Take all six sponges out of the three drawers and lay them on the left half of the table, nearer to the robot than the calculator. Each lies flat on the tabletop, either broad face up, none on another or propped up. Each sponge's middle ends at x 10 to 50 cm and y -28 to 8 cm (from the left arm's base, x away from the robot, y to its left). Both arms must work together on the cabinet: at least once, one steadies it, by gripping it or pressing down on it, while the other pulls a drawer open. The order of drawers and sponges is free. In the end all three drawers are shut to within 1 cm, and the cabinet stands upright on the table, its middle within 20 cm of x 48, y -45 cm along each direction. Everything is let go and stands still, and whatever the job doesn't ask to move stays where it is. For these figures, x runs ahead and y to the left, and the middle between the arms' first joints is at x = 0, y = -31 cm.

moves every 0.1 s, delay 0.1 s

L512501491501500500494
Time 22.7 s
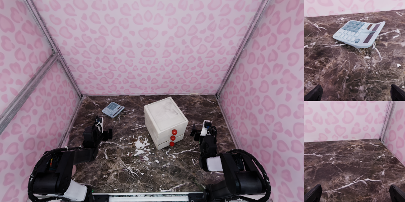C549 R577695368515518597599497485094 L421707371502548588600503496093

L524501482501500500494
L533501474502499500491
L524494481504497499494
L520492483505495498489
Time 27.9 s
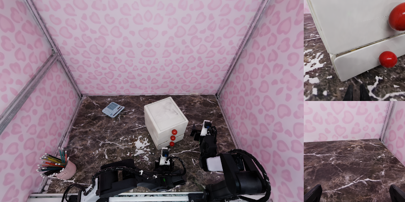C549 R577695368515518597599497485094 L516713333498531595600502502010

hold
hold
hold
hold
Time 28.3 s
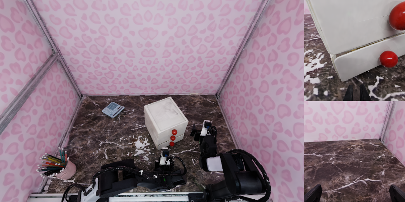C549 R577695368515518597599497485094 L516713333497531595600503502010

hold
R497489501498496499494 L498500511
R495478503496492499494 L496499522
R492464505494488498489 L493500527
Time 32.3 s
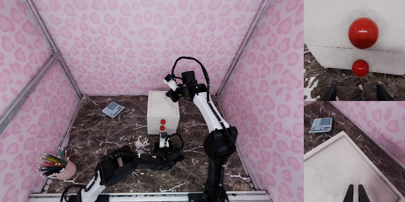C549 R521661402442565549564500577008 L514711354489538592599502511054

R491503498499496500500 L504500496
R492501497499496500500 L502500497
R492501497499497501500 L502499497
R492501497499497501500 L503499497
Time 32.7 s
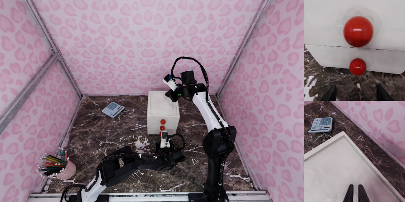C549 R521662403442566548564500577008 L515711354489539592599503511054

R493501497499497501500 L503499497
R494502497 L503499498
R496501498 L502499499
hold
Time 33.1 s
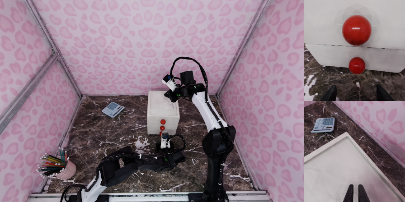C549 R519662402440566546562501579008 L516711353489538592599503511054

hold
hold
hold
hold
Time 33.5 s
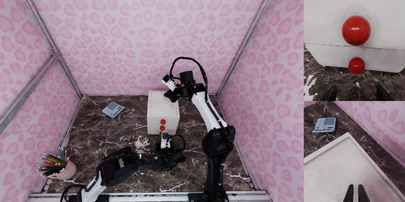C549 R519662402440566546561501579008 L516710353489538592599503511054

hold
R504507496499501498500 L500503505501504499500
R508513491497501496500 L499506510500508499500
R511519486496502494500 L497511516500511500500
R515518483496502493500 L498511521499514500500
R518514482497503493500 L503502523500512498500
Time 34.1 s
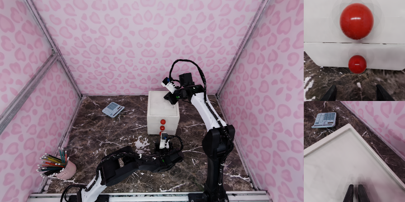C549 R520667400441568544561502579008 L514715356494538592600504505054

R521519482494503491500 L507498521500510497500
R524525482493503490500 L510495517500507497494
R526530481491503489500 L508498515499506498494
R524529482490503491500 L507500510499505499500
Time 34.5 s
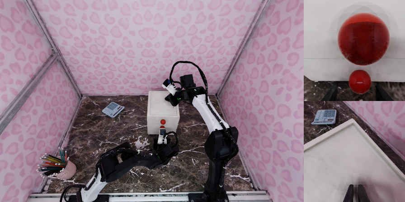C549 R521667397442569544560499580008 L514714361499537593600503500051

R520528484489503491500 L505501508499504499500
R519528486489504492500 L505501504499504499500
R519528486489504493500 L505501503499504499500
R519528486489504493500 L505500503499503499494
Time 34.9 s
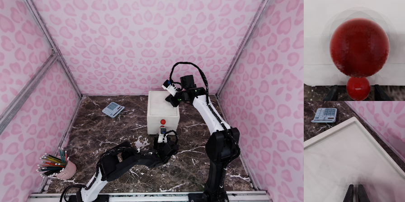C549 R521667397443569545559497581008 L514714363500537593600503499049

R519528486489504493500 L504500502499503499494
R518528487488504493500 L503501502499502499489
R515528488489504493500 L502500502499502499489
R513527489489503494500 L501500501499501499489
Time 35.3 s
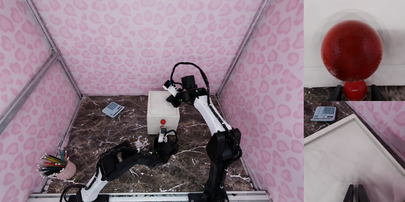C549 R523667396444569545559496580008 L515714363502538592600502497035

R512527489489503494500 L501500500500500499489
R512527490489503494500 L502500499500501499489
R511527490489503494500 L502500499500501499494
R512527490489503494500 L502500499500500499494
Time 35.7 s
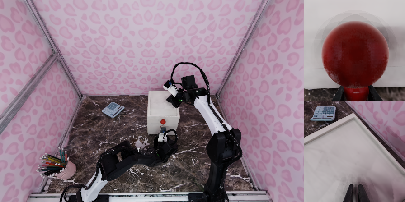C549 R523667396444569545560496580008 L515714364502538592600502497031

R512527490489503494500 L501500487499500499494
R512527490489503494500 L500500476499500499504
R512527490489503494500 L498500466496500500500
R511527490489503494500 L497500457493500500500
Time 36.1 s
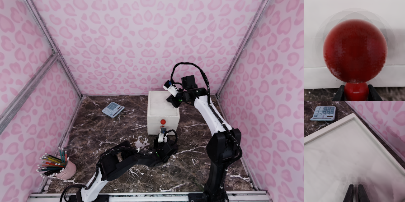C549 R523667396444569545560496580008 L515714362502538592600502497031

R511527490489503495500 L496500454491500500500
R511527490489503495500 L495500455489500500500
R510527490489503495500 L494500455488500500500
R510527490489503495500 L494500455488500500500
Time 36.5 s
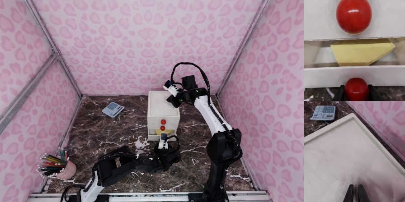C549 R523667395444570545560496580008 L515714351501543590600502497031

R510527490489503495500 L493500454488500501500
R510527490489503495500 L493499453487500501500
R510527490489503495500 L493499452487500501500
R510527490489503495500 L492499452486500501500
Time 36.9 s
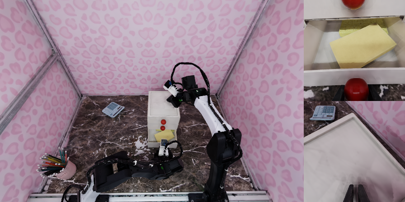C549 R523667395444570545560496580008 L515714339501550587600502497031

R510527490489503495500 L492499451485500501500
R510527490489503495500 L492499449485500501500
R510527490489503495500 L491499447484500501500
R510527490489503495500 L491498448484499501500
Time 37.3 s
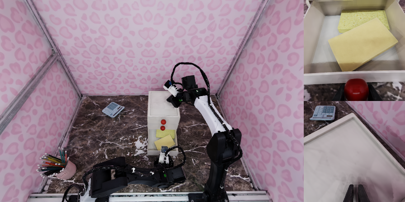C549 R523667395444570545560496580008 L515714327502558581600502497031

R510527490489503495500 L491498455486499501500
R510527490489503495500 L491498461487499501500
R510527490489503495500 L491498467488499501500
R510527491489503495500 L491498471489499501500
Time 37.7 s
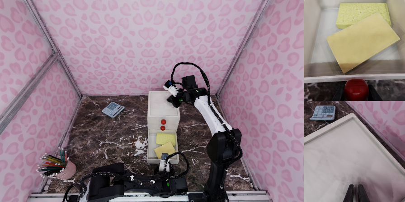C549 R523667395444570545560496580008 L515714314502566575600502496031

R510527491489503495500 L491498474491499501500
R510527490489503495500 L491497477492499501500
R510527490489503495500 L492497479492499500500
R510527490489503495500 L492497481492499500500
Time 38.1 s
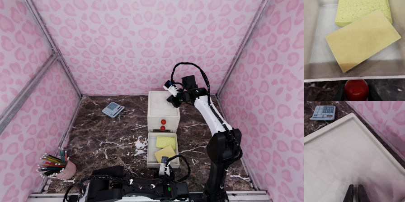C549 R523667395444570545560496580008 L515715309502569573600502496031

R510527491489503495500 L492497482493499500500
R510527491489503495500 L492497482493499500500
R510527490489503495500 L492497484494498500500
R510527491489503495500 L492497487494498501500
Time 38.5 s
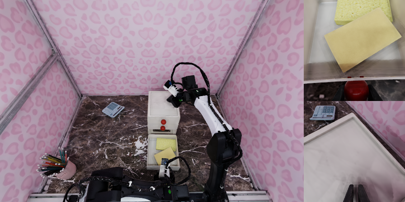C549 R523667395444570545560496580008 L515715306503571571600501495031

R510527491489503495500 L492497490495498501500
R510527490489503495500 L493497492495498501500
R510527491489503495500 L492497493496498501500
R510527491489503495500 L492497493496499501500
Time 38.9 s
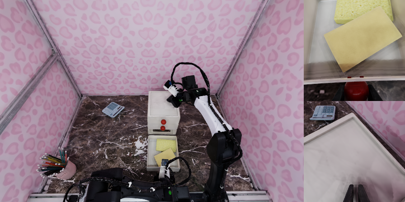C549 R523667395444570545560496580008 L515715305502572569600501495031

R510527491489503495500 L493497494497499501500
R510527490489503495500 L493497496
R510527491489503495500 L493498499
R510527491489503495500 L494498501
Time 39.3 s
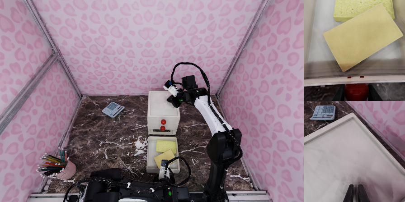C549 R523667395444570545560496580008 L515715303503575566600500495031

R510527491489503495500 L494498501
R510527491489503495500 L494498501
R509527491489503495500 L494498501
R509527491489503495500 L495498502
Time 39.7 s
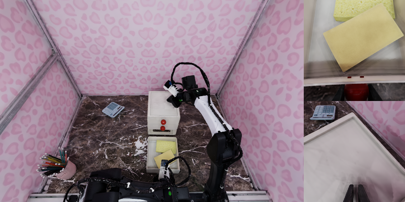C549 R523667395444570545560496580008 L515715303503575566600500496031

R509527492490503495500 L495498502
R510527492490503495500 L496498502
R510527492490503495500 L497498502
R509527493490503495500 L498498502
